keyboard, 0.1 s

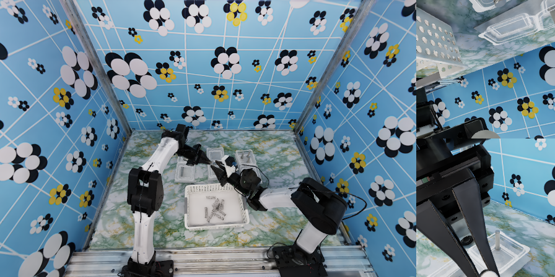R 39 686 439, -74 2 67, 67 3 74, 30. L 6 697 464, 82 57 -9, 30 -29 91, 11. Camera 878, 1 75 66, 100 -1 0

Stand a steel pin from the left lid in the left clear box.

R> a1 r1 w1 L> x11
